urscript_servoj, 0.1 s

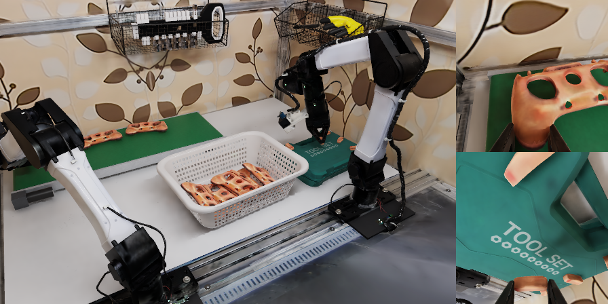R joints 2 85 61 -74 14 -46, 215 -331 105, -12 -24 -96, 76 -64 6, 30. L joints 22 139 101 4 31 16, 612 467 77, 86 -20 -47, -21 -98 4, 29. Camera -474 383 634, 74 -42 -52, -49 -87 -1
servoj([0.0431, 1.4914, 1.0722, -1.2959, 0.2430, -0.7962]) # right
rq_move(171) # right
servoj([0.3798, 2.4206, 1.7550, 0.0692, 0.5363, 0.2716]) # left
rq_move(175) # left

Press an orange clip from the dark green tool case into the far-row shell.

servoj([0.0554, 1.4998, 1.1501, -1.3276, 0.1747, -0.6234]) # right
rq_move(255) # right
servoj([0.3590, 2.2704, 1.7038, 0.0117, 0.5862, 0.3490]) # left
rq_move(255) # left
